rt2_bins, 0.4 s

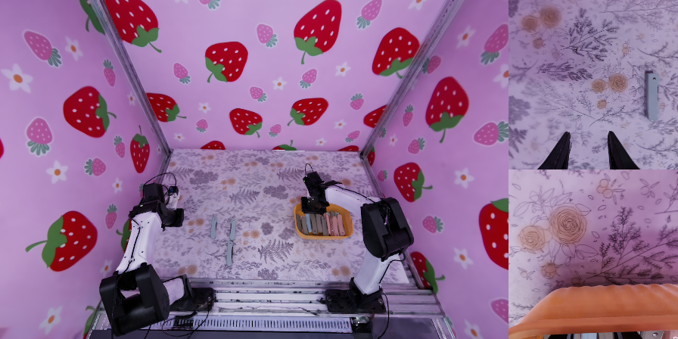R 355 -193 41, 25 -1 -97, -3 -100 0, 31. L 261 368 126, 36 -1 -93, -1 -100 1, 34. Camera -104 52 895, 63 1 -78, 1 -100 0

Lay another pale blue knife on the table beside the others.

0 132 127 125 128 128 128 167 128 128 128 128 128 128 162
